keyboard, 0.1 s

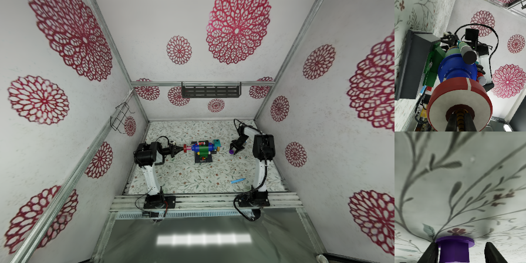R 303 860 506, -35 91 -23, 50 -3 -86, 45. L -123 773 479, 98 -1 19, -7 -94 34, 7. Camera 878, 0 76 65, 100 0 0

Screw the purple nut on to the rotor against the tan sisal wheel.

R> x1 L> x7
